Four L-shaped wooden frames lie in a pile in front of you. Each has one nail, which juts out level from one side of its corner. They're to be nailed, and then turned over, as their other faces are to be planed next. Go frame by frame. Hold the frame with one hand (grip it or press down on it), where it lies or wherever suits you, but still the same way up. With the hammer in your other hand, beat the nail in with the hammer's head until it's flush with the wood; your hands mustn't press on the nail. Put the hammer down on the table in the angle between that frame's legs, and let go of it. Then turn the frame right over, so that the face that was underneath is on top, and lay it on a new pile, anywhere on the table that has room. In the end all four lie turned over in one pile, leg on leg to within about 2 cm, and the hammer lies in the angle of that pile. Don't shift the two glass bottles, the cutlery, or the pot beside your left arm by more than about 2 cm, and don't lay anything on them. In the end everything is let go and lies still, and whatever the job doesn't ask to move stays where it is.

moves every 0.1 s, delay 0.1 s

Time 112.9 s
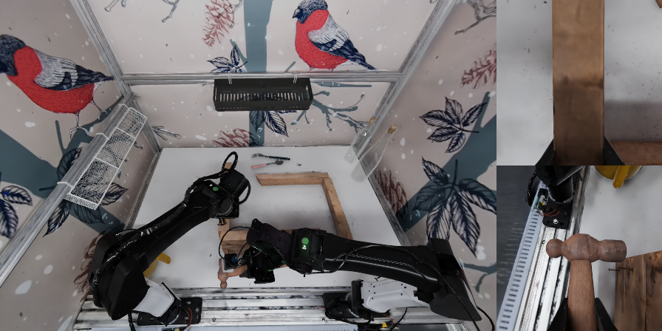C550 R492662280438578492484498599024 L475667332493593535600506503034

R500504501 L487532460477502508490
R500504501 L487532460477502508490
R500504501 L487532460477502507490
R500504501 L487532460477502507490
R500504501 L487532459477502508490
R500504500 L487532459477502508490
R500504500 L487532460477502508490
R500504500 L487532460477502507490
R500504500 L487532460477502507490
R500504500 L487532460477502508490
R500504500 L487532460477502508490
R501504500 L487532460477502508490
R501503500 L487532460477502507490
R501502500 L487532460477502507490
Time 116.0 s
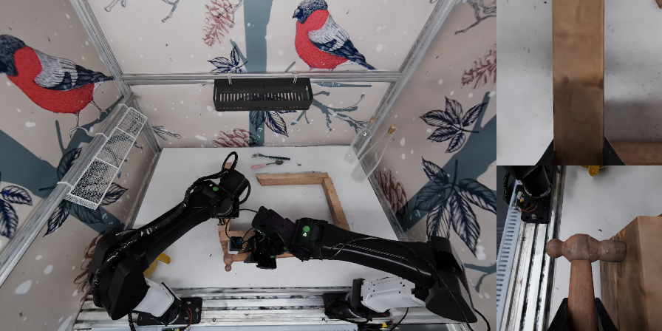C550 R494664288438578496493500600024 L475667332493593535600506503034

R496502470509494496490 L487532459477502507490
R502506484515502493490 L487532459477502508490
R508506514518513492490 L487532459477502508490
R514505536518520492490 L487532459477502508490
R518502550505518496490 L487532459477502508490
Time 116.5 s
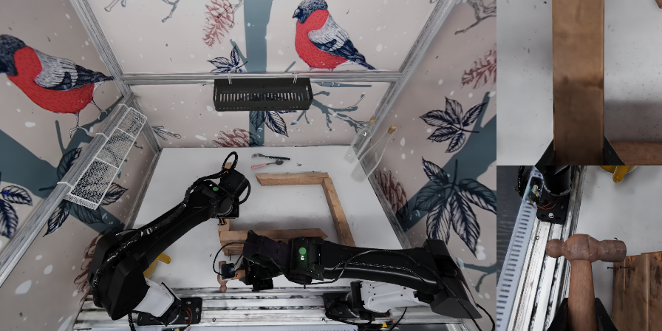C550 R492665281442581505489486598024 L475667332493593535600506503034

R521500553492512500490 L487532459477502508490
R522499551490512501490 L487532459477502508490
R520498541492512501490 L487532459477502508490
R510495527496511502490 L487532459477502508490
R500491514497507504490 L487532459477502508490
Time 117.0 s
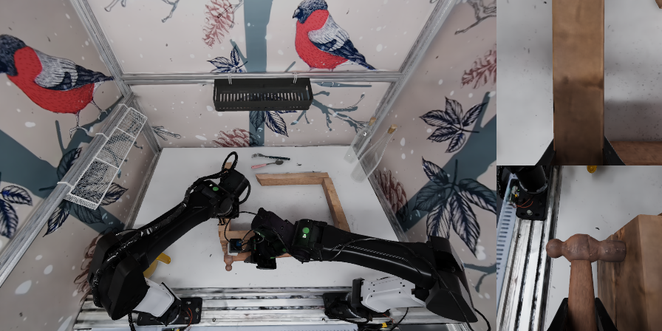C550 R495664291439579497494499600024 L475667332493593535600506503034

R495491500498504504490 L487532459477502508490
R490490487498500504490 L487532459477502508490
R489492473500494503490 L487532459477502508490
R490495463503488501490 L487532459477502508490
R496500470509494497490 L487532459477502508490
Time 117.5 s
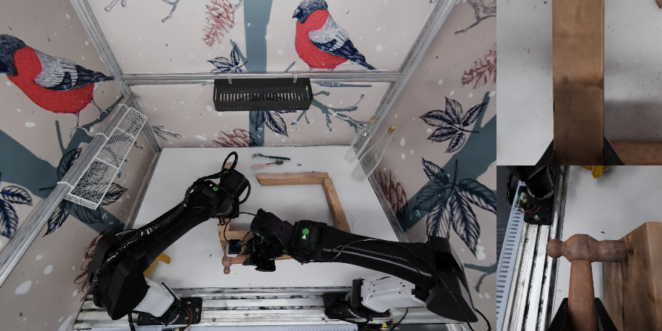C550 R493664287438579495491500600024 L475667332493593535600506503034

R501505484515502493490 L487532459477502508490
R508504513518513492490 L487532459477502508490
R513503536518520492490 L487532459477502508490
R518501550505517496490 L487532459477502508490
R520498554492512500490 L487532459477502508490
